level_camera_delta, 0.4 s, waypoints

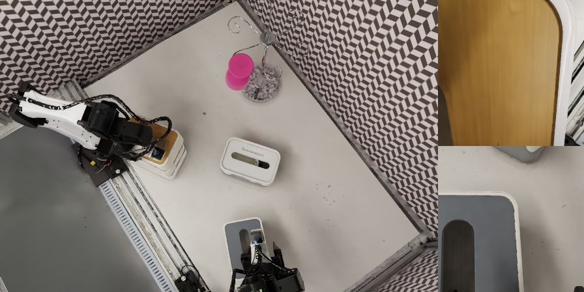R 121 1192 19, 7 77 63, 97 -20 13, 68. L -240 1184 308, 25 96 -10, -43 2 -90, 46. Camera 1380, 0 96 26, 100 0 0

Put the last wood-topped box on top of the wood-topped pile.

R500500500500500500501 L498514501502499508455
